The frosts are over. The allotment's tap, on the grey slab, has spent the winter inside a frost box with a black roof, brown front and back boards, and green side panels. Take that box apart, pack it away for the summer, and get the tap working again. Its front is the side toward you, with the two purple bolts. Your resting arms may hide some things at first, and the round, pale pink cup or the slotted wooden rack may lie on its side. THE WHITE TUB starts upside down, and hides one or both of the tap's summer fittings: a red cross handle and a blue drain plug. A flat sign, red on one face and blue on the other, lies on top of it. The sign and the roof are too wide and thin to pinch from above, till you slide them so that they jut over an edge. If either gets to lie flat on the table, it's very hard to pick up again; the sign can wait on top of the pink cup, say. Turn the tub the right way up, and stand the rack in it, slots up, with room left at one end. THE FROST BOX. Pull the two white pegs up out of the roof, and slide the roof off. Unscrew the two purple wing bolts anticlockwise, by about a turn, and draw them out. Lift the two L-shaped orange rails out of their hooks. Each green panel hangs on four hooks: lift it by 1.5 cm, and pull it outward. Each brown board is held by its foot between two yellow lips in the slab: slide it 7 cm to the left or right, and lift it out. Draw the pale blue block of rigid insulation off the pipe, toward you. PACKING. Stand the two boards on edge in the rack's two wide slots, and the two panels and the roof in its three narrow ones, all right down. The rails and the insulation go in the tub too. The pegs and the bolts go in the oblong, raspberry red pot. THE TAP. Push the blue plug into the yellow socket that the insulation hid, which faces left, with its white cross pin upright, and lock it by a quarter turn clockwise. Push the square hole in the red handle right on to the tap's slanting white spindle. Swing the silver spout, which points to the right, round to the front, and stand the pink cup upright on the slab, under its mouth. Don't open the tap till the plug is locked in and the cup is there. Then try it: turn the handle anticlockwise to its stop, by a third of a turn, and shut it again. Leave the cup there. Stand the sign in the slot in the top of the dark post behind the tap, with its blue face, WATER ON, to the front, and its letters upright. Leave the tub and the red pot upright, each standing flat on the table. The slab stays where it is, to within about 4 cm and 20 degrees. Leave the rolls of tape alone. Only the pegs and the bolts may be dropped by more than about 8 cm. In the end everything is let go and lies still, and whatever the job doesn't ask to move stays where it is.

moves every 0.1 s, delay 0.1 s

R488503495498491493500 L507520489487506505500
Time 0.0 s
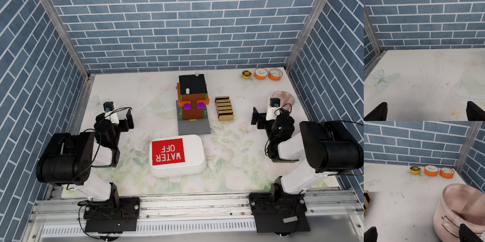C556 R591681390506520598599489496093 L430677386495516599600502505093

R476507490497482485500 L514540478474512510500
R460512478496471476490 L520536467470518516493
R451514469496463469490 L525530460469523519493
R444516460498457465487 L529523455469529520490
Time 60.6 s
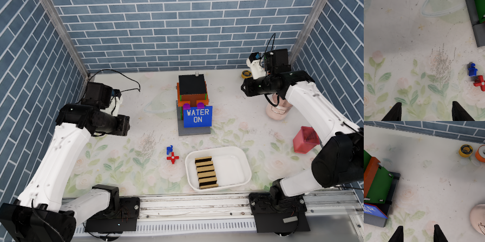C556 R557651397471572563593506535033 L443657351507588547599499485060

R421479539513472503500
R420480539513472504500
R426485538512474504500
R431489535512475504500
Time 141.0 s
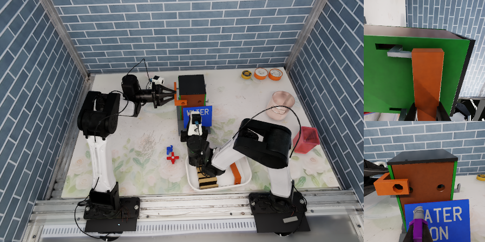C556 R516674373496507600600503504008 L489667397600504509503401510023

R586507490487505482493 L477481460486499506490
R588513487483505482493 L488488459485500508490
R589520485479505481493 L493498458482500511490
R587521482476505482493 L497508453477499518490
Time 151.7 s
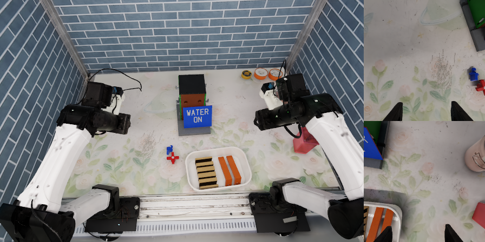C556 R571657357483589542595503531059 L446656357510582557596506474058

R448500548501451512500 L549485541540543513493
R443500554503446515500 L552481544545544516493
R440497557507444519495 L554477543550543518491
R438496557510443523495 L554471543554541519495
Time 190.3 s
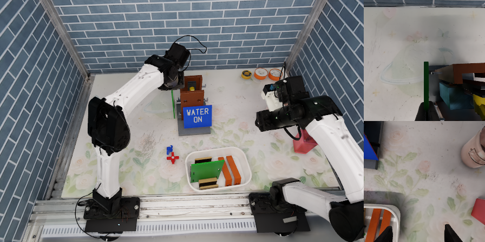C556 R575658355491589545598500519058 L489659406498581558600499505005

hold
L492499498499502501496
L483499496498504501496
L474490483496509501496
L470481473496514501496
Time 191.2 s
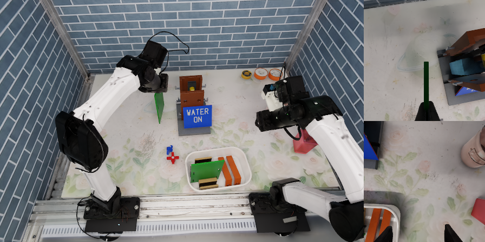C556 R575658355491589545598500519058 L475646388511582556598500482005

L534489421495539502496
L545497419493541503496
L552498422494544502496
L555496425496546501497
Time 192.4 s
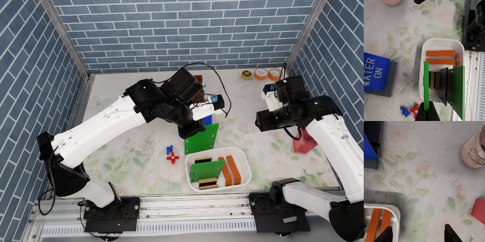C556 R575658355491589545598500519058 L518641335556582514521502402005

L512522484498506498496
L510512487499504497496
L510501491499503495496
L510498494499502496496
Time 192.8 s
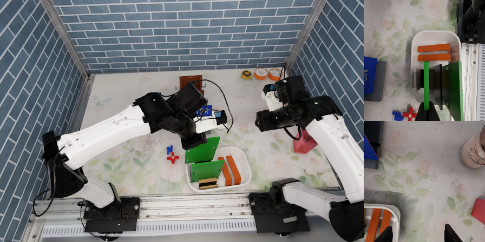C556 R575658355491589545598500519058 L519650331555583509515501401005

L510498495499502496496
L509499495499502497496
L508499494498502498496
L508499494498502498496
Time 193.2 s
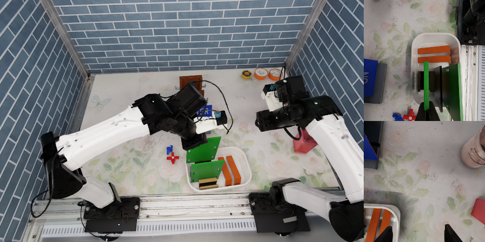C556 R575658355491589545598500519058 L520650331556582510515502401005

L507499495498502498496
L506499497
L504500499
L503501500
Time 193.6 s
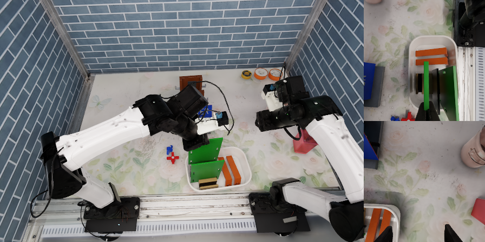C556 R575658355491589545598500519058 L521649329558581508513500401005

L502501500
L501502501
L501501501
hold
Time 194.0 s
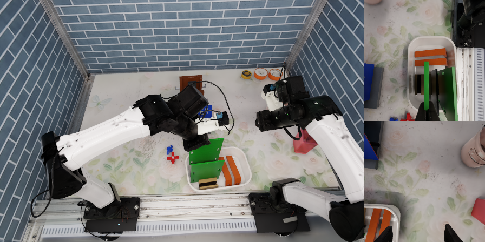C556 R575658355491589545598500519058 L521649329558581507513500401005

hold
hold
hold
hold
hold
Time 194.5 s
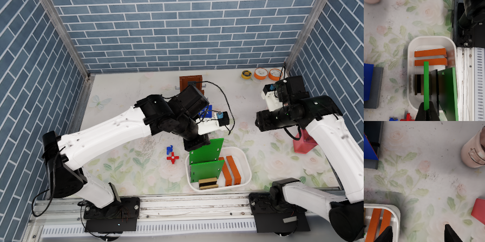C556 R575658355491589545598500519058 L522649329558581507513500401005

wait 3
L501503501501499500496
L502506501501499499496
L501512501
L500517500
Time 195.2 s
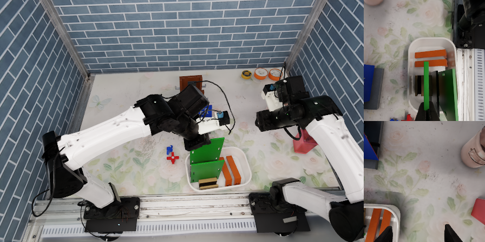C556 R575658355491589545598500519058 L522649330559580508513500401005

L497520498
L496516497500499501496
L497508498
L497502499
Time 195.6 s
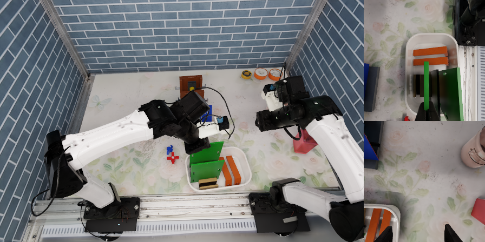C556 R575658355491589545598500519058 L522655329557582507513499401005

L497501500
L496501499
L496501499
L495502499
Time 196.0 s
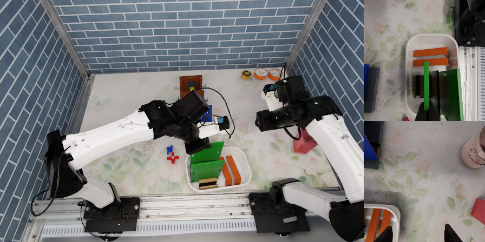C556 R575658355491589545598500519058 L522655329558581507513499401005

L496501499
L498500500
hold
hold
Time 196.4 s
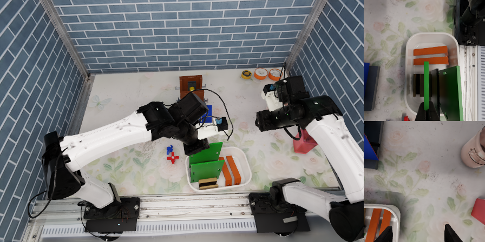C556 R575658355491589545598500519058 L521655329558581508514500401005

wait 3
L500503500
L501505501500500499496
L500508500
L500508500500500500496
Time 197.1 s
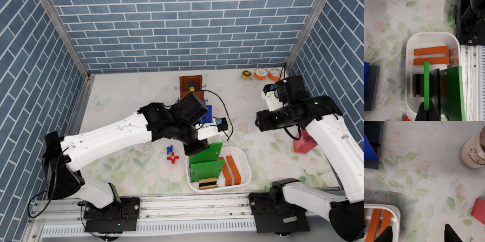C556 R575658355491589545598500519058 L521657329557582508514500401005

L501504500
hold
hold
hold
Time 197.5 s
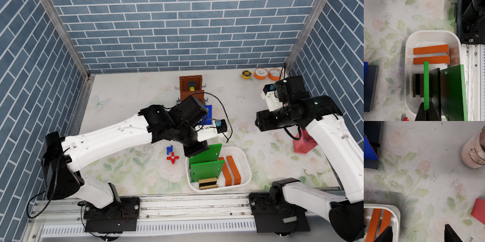C556 R575658355491589545598500519058 L521658329557581508514500401005

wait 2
L502503501501500499496
L503507502501500498496
L502512502
L501514501
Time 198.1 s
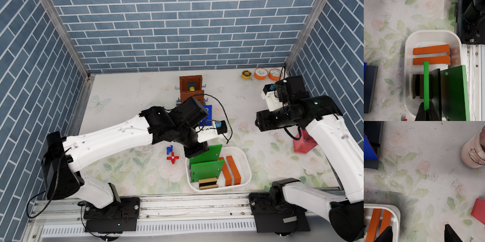C556 R575658355491589545598500519058 L521661329557581508514500401005

L500511501500500499496
L500508501
L501503501
hold
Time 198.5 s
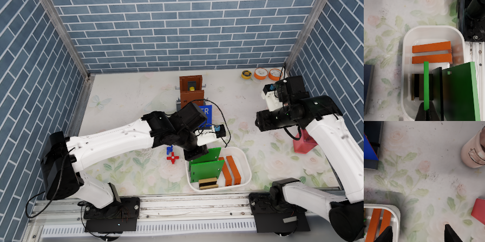C556 R575658355491589545598500519058 L521665329558581508514500401005

hold
hold
hold
hold
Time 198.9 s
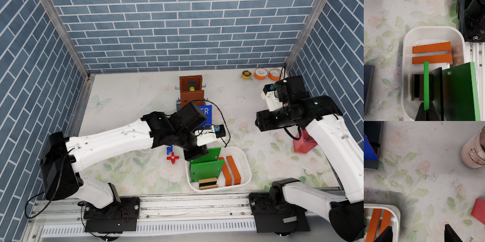C556 R575658355491589545598500519058 L521665329558581508514500401005

R489501509501489504500 L500501501500500501514
R477502518502478507500 L500501500500500501510
R466511533501466510491 L494494497498501503507
R458519544500457512491 L487488494497501506500
R453527555502451516485 L488471496498503503500
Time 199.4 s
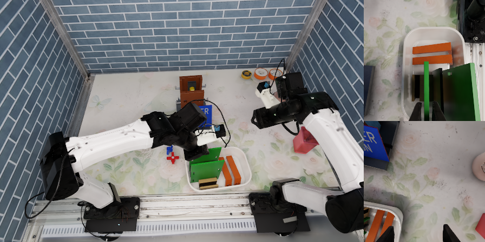C556 R568661362475589539591507541050 L521664329557582508514500401015

R450531559504447520490 L491456498500506499500
R447529561509446526484 L484467513501507499500
R446527561513447530489 L474484525500507500500
R446525560518450535484 L461504542499506502500
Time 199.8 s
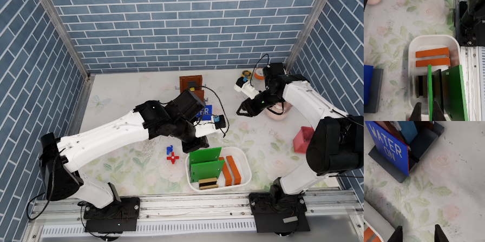C556 R557673380448583521564521574032 L519654332560579508512501401015

R447524558520454538489 L457511552499507502500
R449525557522461540485 L460511559500509500500
R452526557523466541490 L464511562500511498500
R457527553523473537492 L469505563501512495508
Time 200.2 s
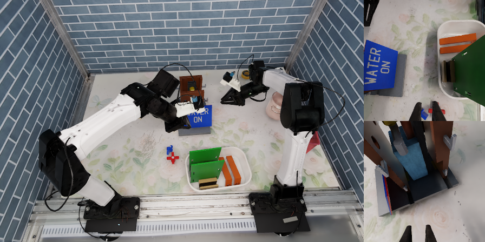C556 R541687407417555504516517597010 L503657357560580510514502401015

R462527550522479534500 L472500564502513493508
R465524525513486526494 L475497563504513492509
R467521507506490519500 L476497563504512491505
R473515491498493512500 L477497563505510488507
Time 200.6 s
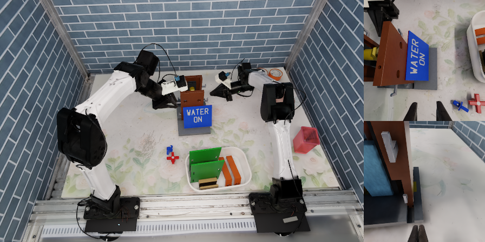C556 R532695423406535500499497600000 L493658380564576512510507401025

R479513489495495509500 L479495566505509486505
R488514488492497506500 L487498568505507482510
R494516488490498505500 L494501568505506478508
R497518488489499504500 L511514543497506476513
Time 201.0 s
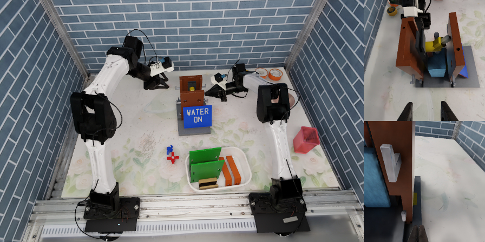C556 R527695423405530498495491599000 L483658411575564519509518402038

R497518487489499504500 L523523523490506475510
R497519487489499504500 L529522503486506478510
R497517487489498504500 L531518495486506481505
R497513489491498503500 L526514491488505486505
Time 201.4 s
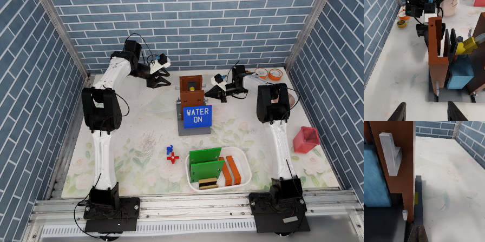C556 R526697422404528497495495600000 L487665418586549514510510401052

R498510492493499502500 L521513491489504489500
R498502496497499501500 L513511493490503493500
R498497498 L507510495491502495500
R499497499 L505510495492502496500
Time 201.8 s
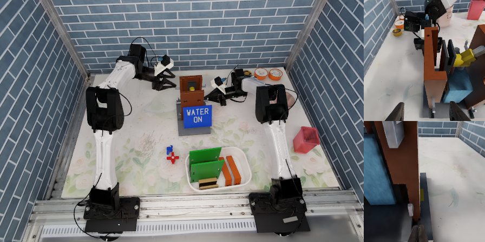C556 R526700420404526494494501600000 L492666417589544510509506401054

R500498500 L504508495493502497500
R500498501 L504507494494502497500
R500498502 L504508494494502498500
R500498502 L503507495494502498500
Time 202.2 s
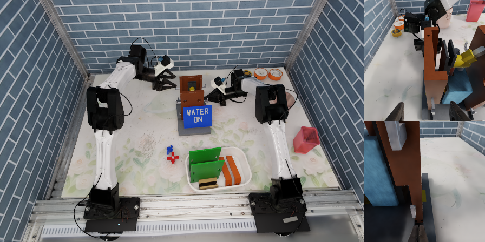C556 R526700420404526494494502600000 L492667417590542510508505400054

R500498502 L503506495495501499500
R500499502 L502502496497501500500
L502496498
L501495499
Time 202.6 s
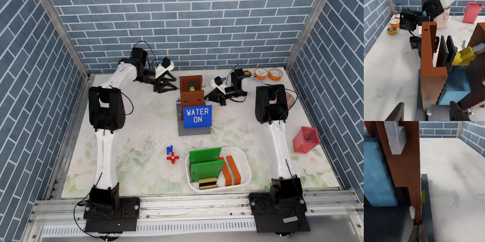C556 R526699420404526494494500600000 L493669416591542506507499400054

L500496500
hold
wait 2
R498501501 L505499500501500500495
R494501501501501499500 L512498499502499500495
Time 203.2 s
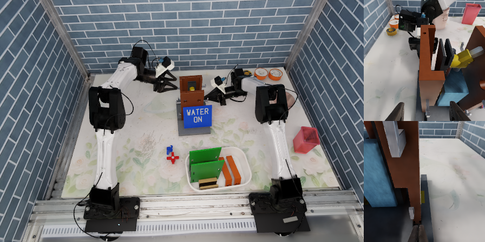C556 R526699420404526494494500600000 L493668416591542506507499400053

R491501501 L517498499501499500486
R489502499500500499500 L519498500501500500489
R490497499 L516492503503499500487
R492495500 L512492506504498500492
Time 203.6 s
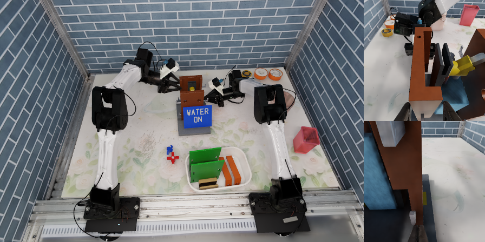C556 R522701419404525493493501600000 L499670414591541503505497400036

R496496500 L506493508504498501500
R499495501 L502494507504498501500
R501492502 L499495507503498501500
R501491502 L499498506502498502500
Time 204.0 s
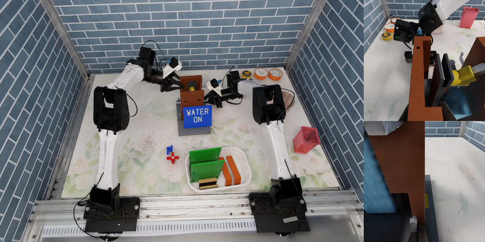C556 R521702419404525492493502600000 L501668415592540504505498400032

R501491502 L499498506503498502500
R501491502 L498499506502498502500
R501491501 L498501504
R501490502 L499501504
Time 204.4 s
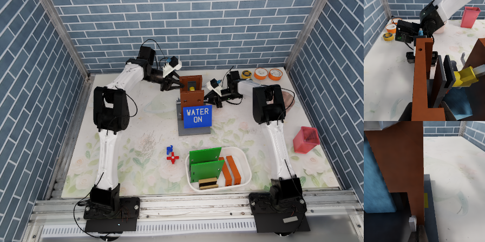C556 R521702419404526493493502600000 L501668416591541505505500400032

R500491502 L499501503
R500494502
R500497501
R500498500
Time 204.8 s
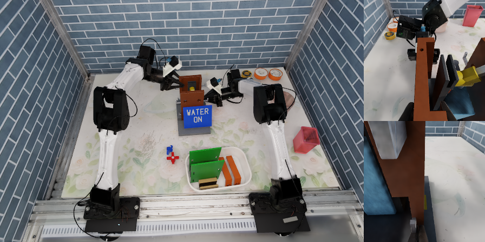C556 R522701419404527494494501600000 L501668416591542506507500400032

R500498500
R500498500
R500498500
R500498500
R500498500
R500498500
R500498500
R500498500
hold
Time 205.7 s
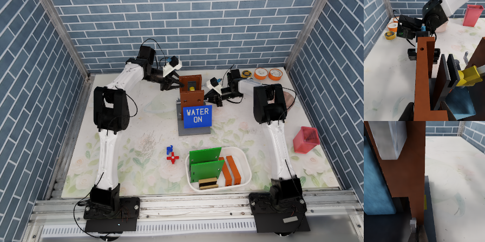C556 R522700419404527494494501600000 L501668416591542506507500400032

R500498500
R500498500
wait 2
R497498500 L498500499
R494498499 L495500499
R491498499 L493500499
R491499499 L495500498
R489498499 L492500498
R486498498 L490500497
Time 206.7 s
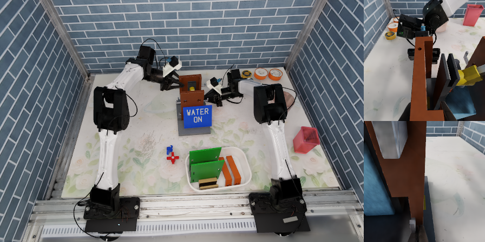C556 R521701420404527495495501600000 L500668417591542506506501400032

R483498497 L489500497
R482498497 L488499496
R482497497 L489499496
R483497498 L489498495
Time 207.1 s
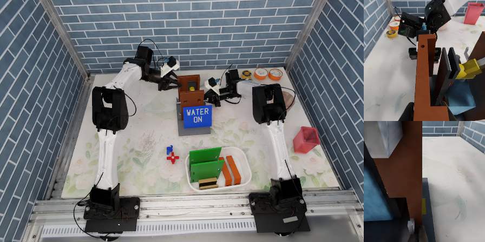C556 R518701419404527494495501600000 L497669417590542507507501400032

R483497498 L489498495
R484497498 L490497495
R484497498 L490496495
R484497499 L490496495
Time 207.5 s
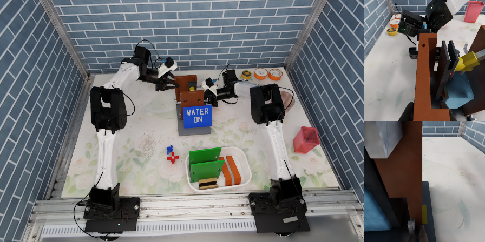C556 R515701419404527494494502600000 L495669417590543507507501400032

R484497499 L490496495
R484497499 L490496495
R484497499 L490497494
R484497499 L490496494
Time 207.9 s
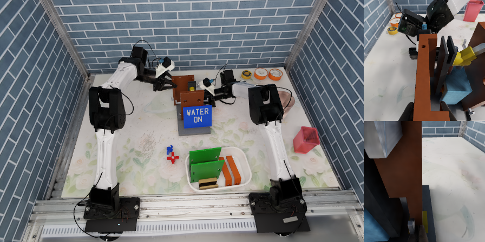C556 R512701419404527494494502600000 L492669417590543507507501400032

R485497499 L490497494
R485497499 L490496495
R484497499 L490496495
R484497499 L490496495
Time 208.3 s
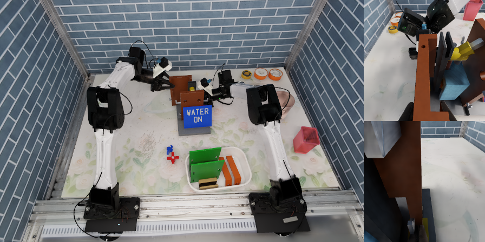C556 R510701419404527494494503600000 L490669416590543507507502400032

R483497499 L491498494498501498500
R486497499 L494499494498501498500
R488497499 L496499494498501498500
R490497499 L498499494498501498500
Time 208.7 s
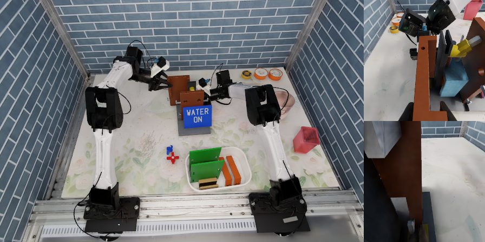C556 R508701418404527494495503600000 L488668417590543508507503400032

R491497499 L498499494497501498500
R491497499 L498499494497501498500
R491497499 L498499494497501498500
R492497499 L498500495498501498500
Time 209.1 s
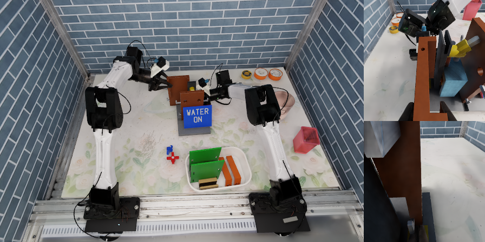C556 R507701418404527494494503600000 L487668416590542507507502400032

R494497499 L498500496
R498497500 L499501497
R499498500 L500500497
R500498501
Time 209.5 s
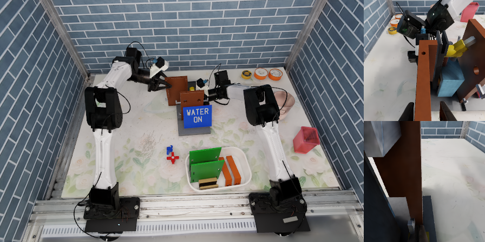C556 R506701418404527494494501600000 L487668415591541506506501400032

R500498501
R499498501 L500497500
R500498500 L501497500
R500498501 L501497500
R500498501 L500497500
R500498501 L500497500
R500498500 L500497500
R500498500 L500497500
R500498500 L500497500
R500498500 L500497500
R500498500 L500498500
L500498500
R499498500 L500498500
L500498500
L500498500500500500469
